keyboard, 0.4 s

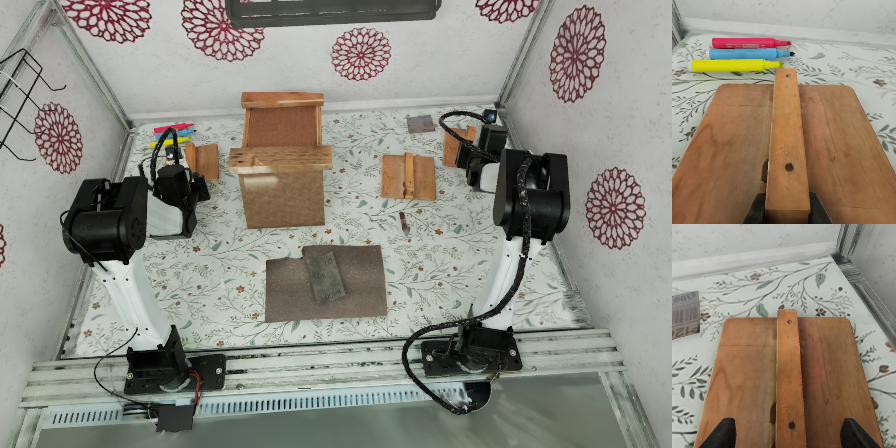R 357 795 730, 16 51 84, 98 0 -19, 56. L -401 814 659, -21 41 89, 97 1 22, 19. Camera 861, -2 85 53, 100 2 0

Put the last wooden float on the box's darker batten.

R> x1 L> f22 w1 q3 x19
